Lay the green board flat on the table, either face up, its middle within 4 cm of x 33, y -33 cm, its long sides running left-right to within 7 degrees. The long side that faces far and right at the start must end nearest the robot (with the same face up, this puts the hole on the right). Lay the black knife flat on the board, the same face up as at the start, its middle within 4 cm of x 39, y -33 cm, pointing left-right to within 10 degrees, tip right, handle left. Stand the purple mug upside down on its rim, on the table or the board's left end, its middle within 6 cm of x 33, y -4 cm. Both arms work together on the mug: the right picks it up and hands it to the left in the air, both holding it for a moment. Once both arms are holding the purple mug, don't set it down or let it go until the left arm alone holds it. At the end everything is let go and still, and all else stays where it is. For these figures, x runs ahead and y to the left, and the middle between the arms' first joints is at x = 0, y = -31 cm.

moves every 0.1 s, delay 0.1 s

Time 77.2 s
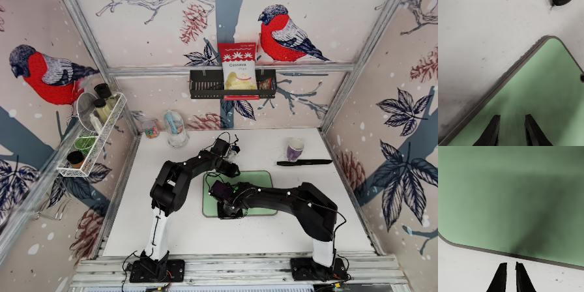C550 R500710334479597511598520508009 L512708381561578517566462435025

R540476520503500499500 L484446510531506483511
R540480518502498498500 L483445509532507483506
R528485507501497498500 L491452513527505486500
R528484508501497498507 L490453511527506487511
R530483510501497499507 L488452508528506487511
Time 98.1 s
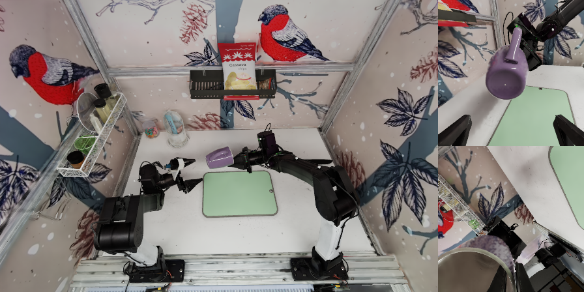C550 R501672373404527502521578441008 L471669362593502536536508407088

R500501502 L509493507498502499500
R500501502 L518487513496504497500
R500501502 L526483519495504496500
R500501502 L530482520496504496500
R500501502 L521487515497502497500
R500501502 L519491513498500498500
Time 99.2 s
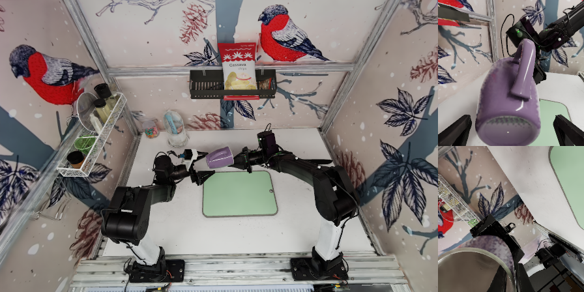C550 R501672373404527502521578442008 L485665368595501532532501405088

L513493508
L512493507
L511493507
L511493507
L511493506
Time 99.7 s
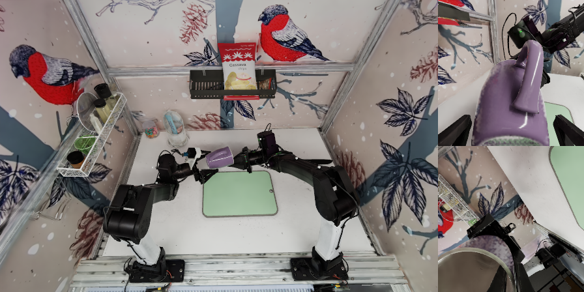C550 R501672373404527502521578442008 L488665370595501532532500405088

L509493505
L506493504
R500502501 L504493504502500499460
R500502501 L504493504502500499460
R500502501 L505493502502501499460
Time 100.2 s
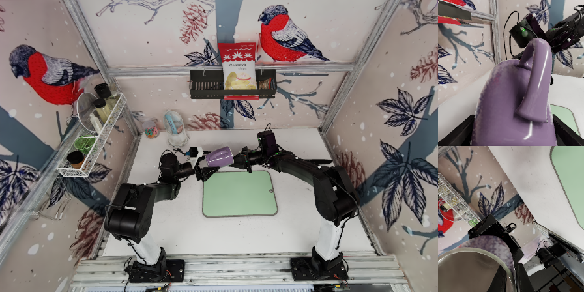C550 R501672373404527501521579442008 L489666371594501533533500406074

R500502501 L505493502502502499460
R500502501 L505493501502502500460
R500502501 L505493501
R500502501 L505493501
R500502501 L505493501
R500502501 L505493501
R500502501 L504493501
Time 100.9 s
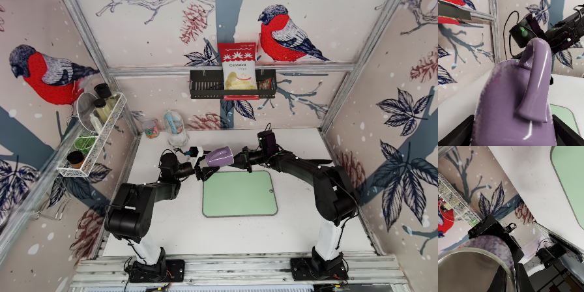C550 R502671373404527502521579442008 L489665371594502533533500406074

R499503500 L504494500
R499504499 L503495500
R499504499 L503495499
R499504499 L503495499
R499504499 L503495499
R499504499 L503495499
R499504499 L503495499
R499504499 L503495499
R499504499 L503495500
R499504499 L502496500
R499504499 L502495499
R499504499 L502496499
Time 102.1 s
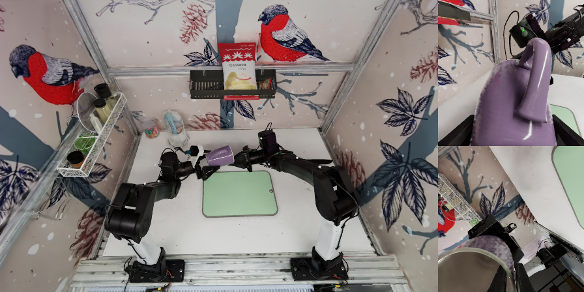C550 R502671374404526502520579442008 L490665372594502533533500406074

R499504499499500499536 L502496499
R499504499500500499536 L502496499
R499504499499500499526 L501495500
R502508499497500498500 L496493503504499499490
R503509499495501498500 L495491503505498499490
R503510498495501498500 L494491504505498499490
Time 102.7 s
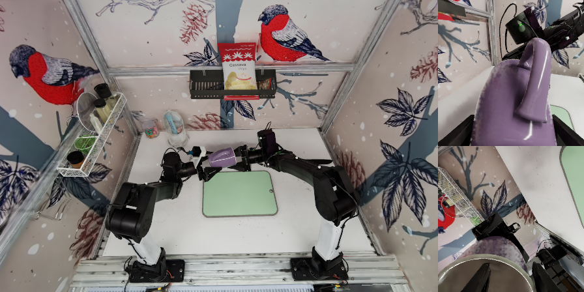C550 R501669374403525502520582446043 L492666370595503531531498405074

R518510503495501498500 L494492504505498499490
R532510508495501498500 L494492503505498499490
R537510508494500498500 L494492503505498499490
R545511511495501496500 L494492503505498499490
R547513509497500495500 L494492503505499499490
R535514504496499495500 L495492502505499499490
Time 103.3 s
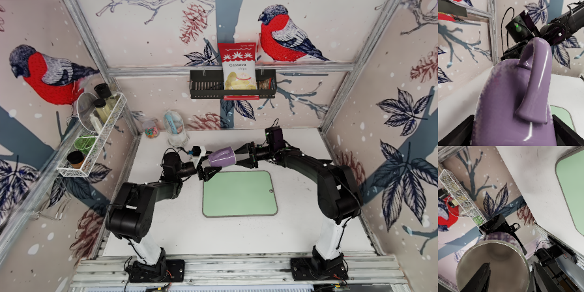C550 R513667380403525505519585451043 L492666371595503531532497405074

R530520500499499493500 L482494497503499501490
R526526495502498490500 L468495492502499503490
R522526494502498490500 L464496490502498504490
R526526498507499488500 L467499487499498510490
R531527502510500486500 L475504484495499516490
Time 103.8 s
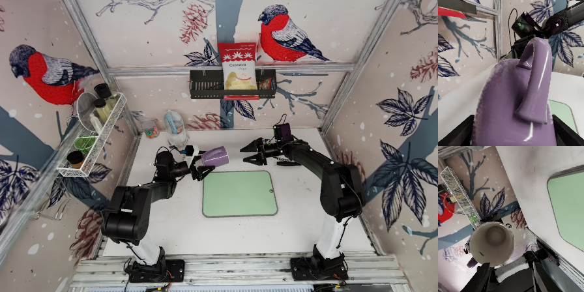C550 R519668381405529505526589463043 L482666372593507536537496407074

R535529504513501484500 L477510484491499521490
R536529504515501483500 L476512486489498523490
R536530502516501482500 L472517487487497524490
R536528501517500482500 L471523484485497525490
R536526500516498481500 L471523480484497525490
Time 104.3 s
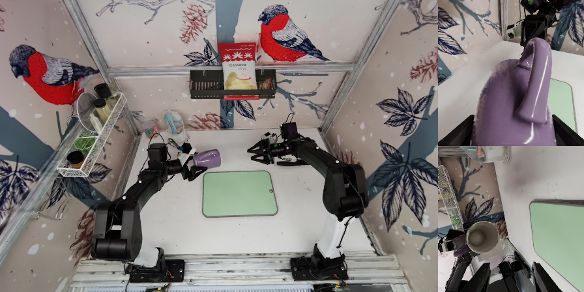C550 R529673386410541515539591490043 L474669370585536538542495409074

R537524498515497481500 L471520479484497524490
R538523496514495480500 L472518479484497524490
R538520497513493479500 L472517480484497523490
R538518497513492479500 L471517482484497523490
R537520497512491478500 L471519482483497522490
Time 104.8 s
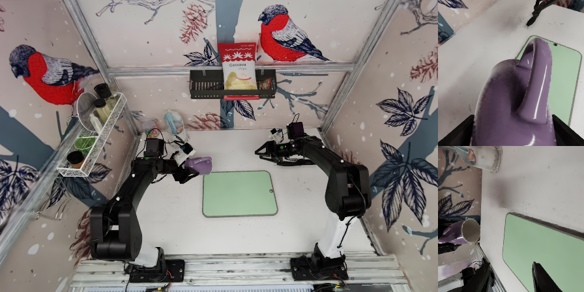C550 R539676389418553522556581518043 L464674367566566535550495414074

R537527495510491478500 L470520482482497522490
R538530494509491477500 L470519482482496522490
R538531495508491478505 L471518482483496522490
R539530495508491478505 L471518482483496522490
R538529495506489478500 L472522481482496522490
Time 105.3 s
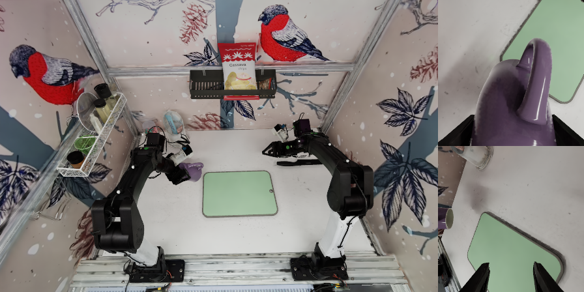C550 R549679392429564528569558544047 L453680365541588525558496419074

R538529495504487478500 L473525481482496522490
R537529494502485477500 L474530481481495523490
R537530491500484477500 L473532481481494523490
R537530488499483477500 L472532482482493523490
R538529487498483478500 L470532481482493523490
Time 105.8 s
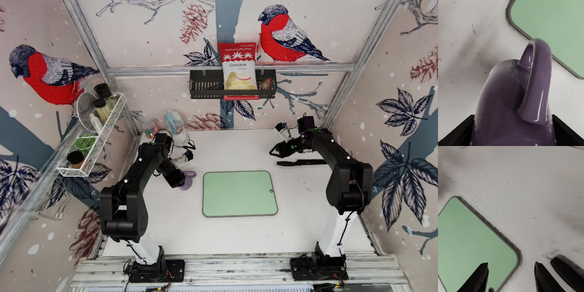C550 R559683397441575529570530565047 L444692363513599509563499422074

R538529486497483478500 L477520483486494517490
R538529486497483478500 L484510484490496511490
R538529485497483478500 L491501486494498505490
R538529485497483478500 L495497487495499502490
R538528485494481479500 L496497486495499501490
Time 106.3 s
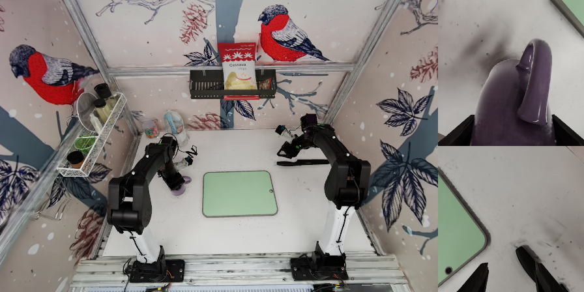C550 R569688400455585528557503582047 L439698363499600503566503425074

R537527485492480480500 L497497486495499501490
R537527484489479481500 L497497486494499501490
R536528480487479482500 L497497486495499501490
R536528477486478482500 L498497486495499501490
R536528476485478482500 L498498486494499500490
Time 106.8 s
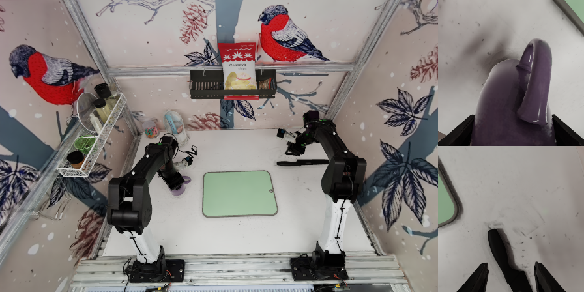C550 R579691405469592524532486594047 L439697363498600503566504425074

R528525472485485487500 L498498486494499500490
R526524472484486488500 L498498486494500500490
R524523471484487489500 L498498486494500500490
R524522475485488489500 L498498486494500500490
R521521473485492492500 L498498486494500500490
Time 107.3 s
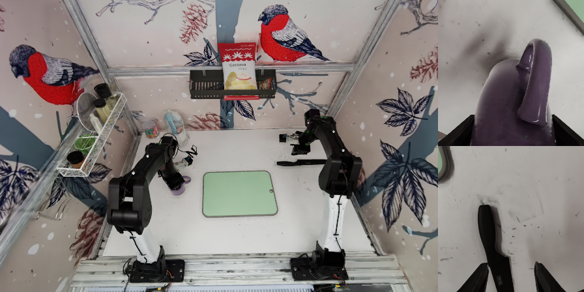C550 R586694407479596519509482598047 L439697363498600503566504425074

R520520471484494493505 L498498486494500500490
R519519472485495493505 L498498487495500500490
R519519474485495493500 L498499489496500500490
R519520473485495493500 L498499493
R519520474485495493500 L499499495
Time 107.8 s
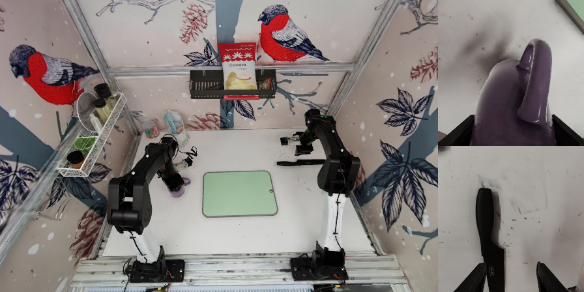C550 R590696408486597518496482598052 L439697360498600500566501425074

R518520472485496494500 L499499496
R515518472485498496500 L499499496
R513517472485500497500 L499499496
R511517472485502498500 L499499496
R510517472485503499500 L499499496
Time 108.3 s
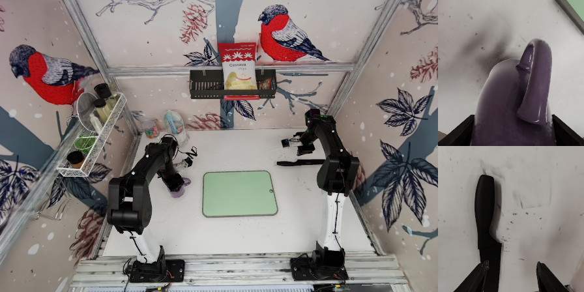C550 R592696408489598517490482598052 L439697360498600499566501425074

R510517471485503499500 L499499496
R510517471485503499500 L500499497
R510517471484503499500 L500499498
R509517471484503500500 L500499498
R509517471485503500500 L500499499
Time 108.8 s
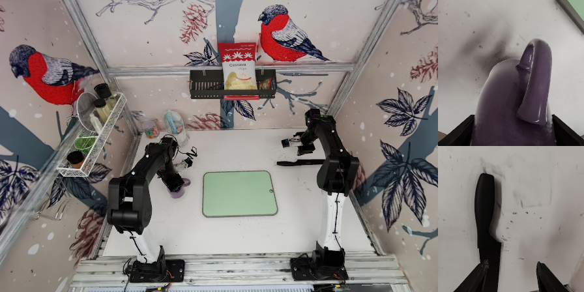C550 R592696408490598517490482598052 L439697360498600498566500425074

R509517470485504500500
R509517470485504500500
R509517470485504500500
R509517470485504500500
R509517470485504500500
R509517470485504500500
R508515472486503500500
R504510478488502500500
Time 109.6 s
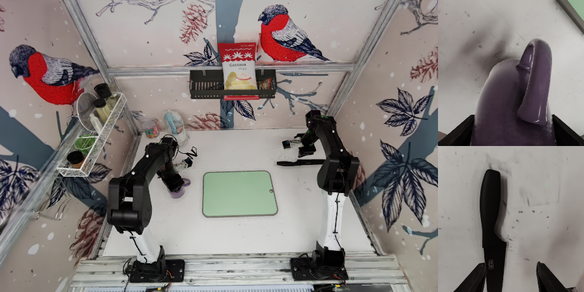C550 R594699405490599512492488599052 L439697360498600498566500425074

R500507483491501500500
R498506487493501500500
R498503490495501500500
R498503490495501500500
R497503490495501500500
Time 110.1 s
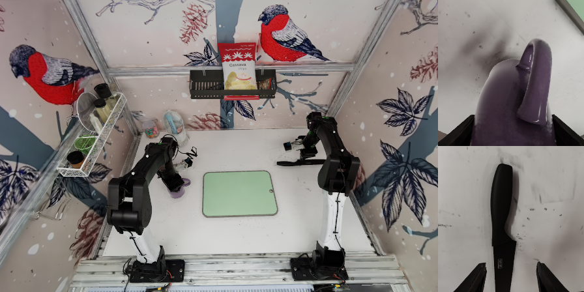C550 R595700403491599508492491599052 L439697360498600499566501425074

R497503490495501500500
R497503490495501500500
R497503491495500501500
R497503491495500501500 L500504499
R497503491495500501500 L500506499
R497503491495500501500 L500507499
R497503491495500501500 L500508501
R497502493496500501500 L500509504
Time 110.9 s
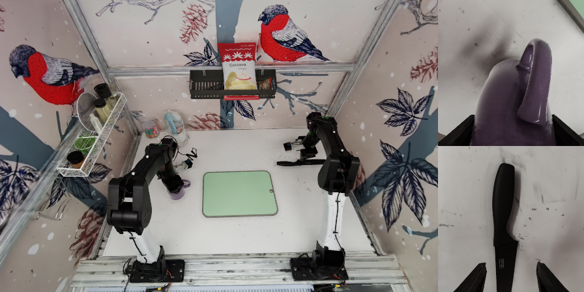C550 R595700402491599506492493599052 L439698358498600497566499425074

R498500495 L500509505
R498499498 L500510505
R498498499 L501511505
R498498500 L500510505
R498498500 L501510505
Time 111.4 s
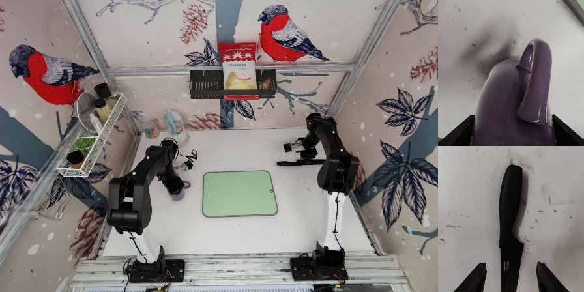C550 R595701401490599504492495600052 L439701358498600498566500425074

R498498500 L501510505
R498498500 L500511504
R498498500 L500512503
R499498500 L501512504
R499498500 L501512504
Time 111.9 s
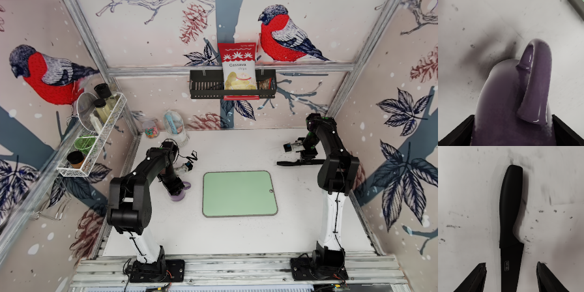C550 R595701401490599504492496600052 L439702358498600498566500425074

R499498500 L501513504
R498498500 L500515503
R499498500 L500517503
R499498500 L500500500
hold
R499498501
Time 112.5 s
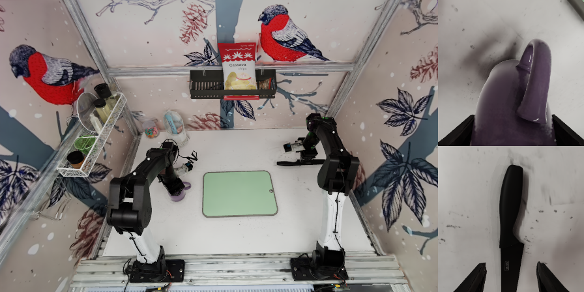C550 R595701401490599504492496600052 L439702358498600499566500425074

hold
R499498501 L500502502
L500504502
L500504502501500500515
L500504502501500500515
L500504502501500500514
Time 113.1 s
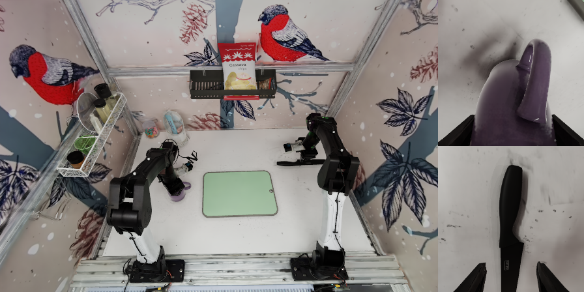C550 R595700401490599504493495600052 L439702358498600499566500425087

L500505501
L500506501
L500506500
L500493499
L500481499
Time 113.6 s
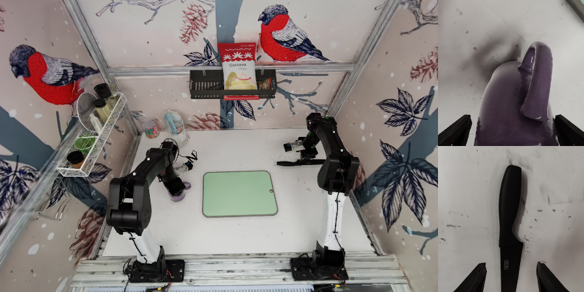C550 R595700401490599504493495600052 L439702359498600500566501425087

L500462499
L500448500
L493444491506500500500
L485448479510500499500
L486468477506500499500
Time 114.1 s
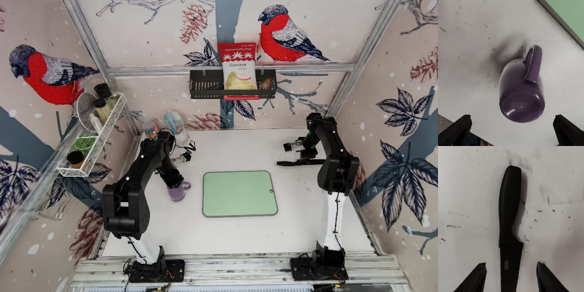C550 R595700401490599504493495600052 L438683360499599510566508426087

L492488484
L500507493496502500500
L502515497494502500500
L502514498495501500500
L502514499495501500500
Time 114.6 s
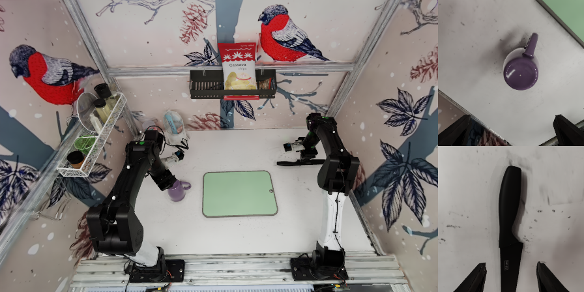C550 R595700401490599504493495600052 L435677356500599515567512426087

L502513499495501500500
L502513499495501500500
L502513499495500500500
L502513499495500500500
L502513499495500500500
L502513499495500500500
L502513499495500500500
L502512499496500500500
L502508499
L501503500
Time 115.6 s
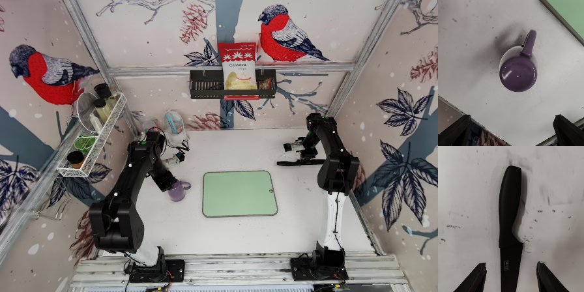C550 R595700401490599504493495600052 L435680355500599511566508426087

L501500502
L501500502
L501500502
L501500502
L501500502
L501500502
L501500502
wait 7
R498512498499500503500
R496521496498500506500
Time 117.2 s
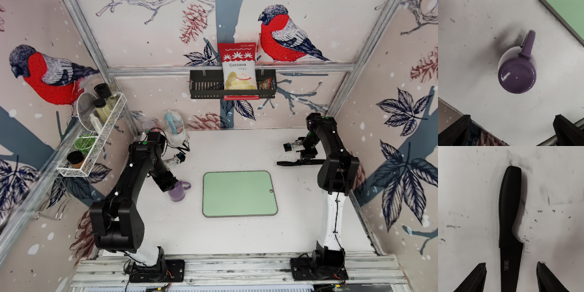C550 R594700401490599504493495600052 L435680355500599511566509426087

R495527495498500507500
R496525499499500505500
R498520503502500503500
R499516505
R499513503
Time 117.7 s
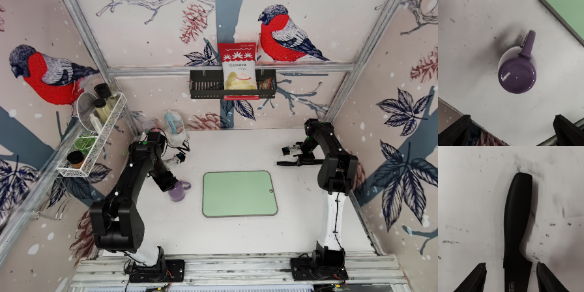C550 R592710399484599500493499600052 L435680355500599511566509426087

R500509504
R500508504
R499511501
R498513500
R498513500
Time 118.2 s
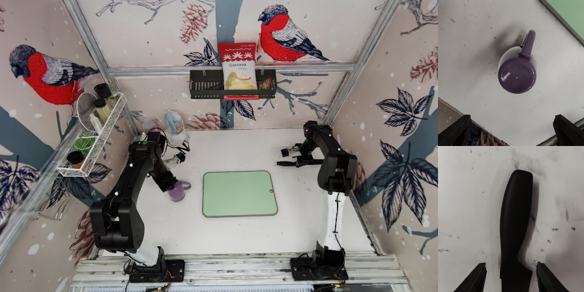C550 R592713400484599502493497600052 L435680355500599511566509426087

R499511501
R499509500
R499507499
R499506498
R499506498
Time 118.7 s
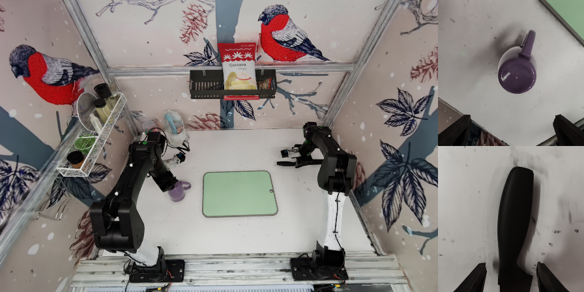C550 R592714401484599503493496600052 L435680355500599511566509426087

R499506498
R499506498
R499506498
R499506498
R499506498
R499506498
R499505498
R499503498
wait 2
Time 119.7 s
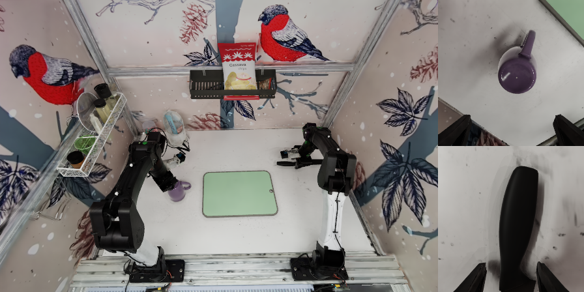C550 R592715400483599502493497600052 L435680355500599511566509426087

hold
hold
R500499500500500500460
R500499500500500500460
R500499500500500500466
R500499500500500500476
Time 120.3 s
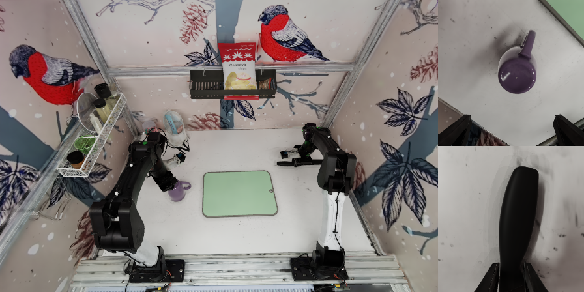C550 R592715400483599502493497600024 L435680355500599511566509426087

R500499500500500500476
R500499500500500500476
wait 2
R502480499
R504462498
R494453495
R483454492
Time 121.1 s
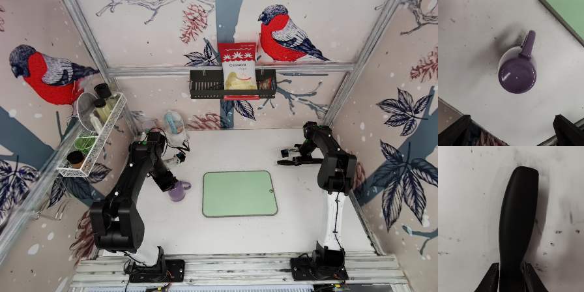C550 R592709401483599503493496600024 L435680355500599511566509426087

R469469484
R458471483
R451472485502500499490
R465473493505501499490
R469476497506503499490
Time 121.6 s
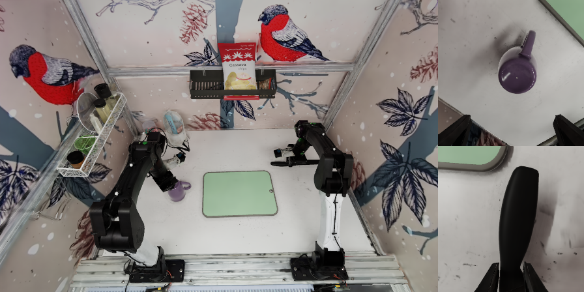C550 R577706393483598495491503600024 L435680355500599511566509426087

R470479497506503499490
R464479495506503499490
R469478498507502499490
R465477498507502499490
R466477498508503499490
